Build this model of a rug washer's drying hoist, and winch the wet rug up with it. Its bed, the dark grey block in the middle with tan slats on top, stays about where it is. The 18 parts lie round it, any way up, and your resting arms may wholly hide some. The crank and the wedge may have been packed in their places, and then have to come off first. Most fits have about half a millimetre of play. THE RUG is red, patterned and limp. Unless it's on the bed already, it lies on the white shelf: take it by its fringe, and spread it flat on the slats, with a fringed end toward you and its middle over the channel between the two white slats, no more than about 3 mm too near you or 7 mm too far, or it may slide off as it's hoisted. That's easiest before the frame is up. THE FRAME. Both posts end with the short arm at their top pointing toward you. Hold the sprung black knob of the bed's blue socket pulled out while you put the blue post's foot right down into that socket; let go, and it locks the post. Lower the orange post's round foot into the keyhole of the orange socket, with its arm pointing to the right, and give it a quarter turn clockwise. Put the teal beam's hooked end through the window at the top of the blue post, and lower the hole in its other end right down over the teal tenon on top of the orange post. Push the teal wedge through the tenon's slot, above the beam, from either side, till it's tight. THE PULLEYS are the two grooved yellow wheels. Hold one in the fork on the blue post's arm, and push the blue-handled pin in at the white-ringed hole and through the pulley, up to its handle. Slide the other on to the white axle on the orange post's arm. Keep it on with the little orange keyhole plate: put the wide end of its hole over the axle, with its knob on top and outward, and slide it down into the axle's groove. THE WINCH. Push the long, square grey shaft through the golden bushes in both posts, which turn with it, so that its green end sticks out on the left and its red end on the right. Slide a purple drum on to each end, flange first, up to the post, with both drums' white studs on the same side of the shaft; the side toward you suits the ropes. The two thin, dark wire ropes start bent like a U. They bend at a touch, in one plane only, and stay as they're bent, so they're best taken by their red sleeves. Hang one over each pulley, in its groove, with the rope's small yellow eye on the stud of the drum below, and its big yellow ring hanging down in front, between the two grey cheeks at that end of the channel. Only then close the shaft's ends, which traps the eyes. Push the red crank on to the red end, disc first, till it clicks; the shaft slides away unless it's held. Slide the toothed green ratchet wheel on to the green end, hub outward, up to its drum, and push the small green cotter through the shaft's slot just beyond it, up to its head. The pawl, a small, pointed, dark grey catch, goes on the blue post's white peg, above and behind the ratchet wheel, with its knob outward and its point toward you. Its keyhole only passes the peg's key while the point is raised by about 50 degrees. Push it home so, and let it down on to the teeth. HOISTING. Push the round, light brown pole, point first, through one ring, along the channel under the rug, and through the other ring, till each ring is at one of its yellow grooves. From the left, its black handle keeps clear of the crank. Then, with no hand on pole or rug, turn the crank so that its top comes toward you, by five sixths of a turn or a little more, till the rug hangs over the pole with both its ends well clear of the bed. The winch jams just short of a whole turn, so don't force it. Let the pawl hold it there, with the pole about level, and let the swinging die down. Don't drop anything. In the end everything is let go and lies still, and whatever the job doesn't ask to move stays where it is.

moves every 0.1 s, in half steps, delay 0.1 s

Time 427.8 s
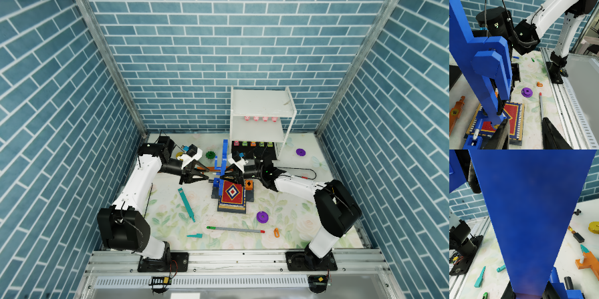C550 R498670355402521496500519598022 L488649339595532494500484401035

hold
hold
hold
hold
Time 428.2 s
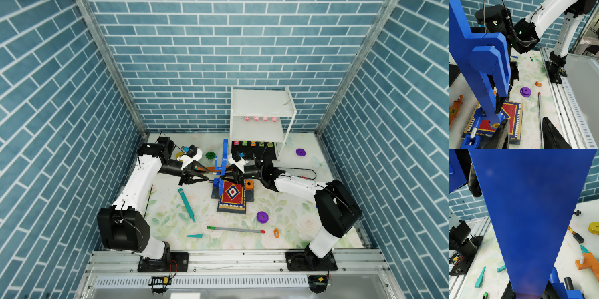C550 R498669355402520496500519598022 L488650338594532494500483402035

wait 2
L495526514502500502500
L490552529504502504500
L485574543509504507500
L482590553511504509500
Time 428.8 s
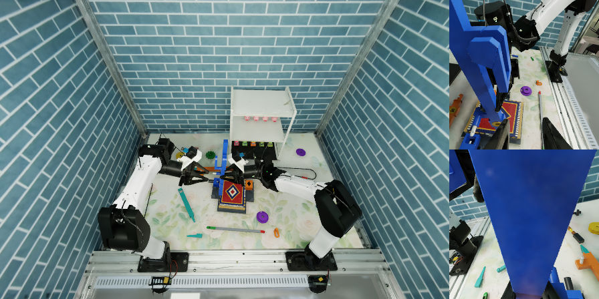C550 R498669355402520496500519598022 L487653339594532494500483401035

L482598555513506511500
L479598551515506513500
L479598551515508515500
L477600552515508515500
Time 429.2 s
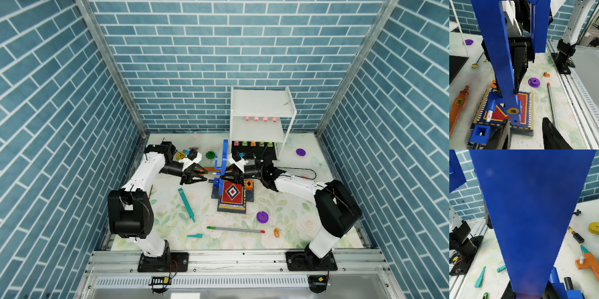C550 R498669355402520496500519598022 L485665346594534493498485401035

L477602552515508515500
R491506523508504497490 L477602550515506515495
R485514543514506493490 L477602550515506515495
R476520564519510491490 L477602550513508517500
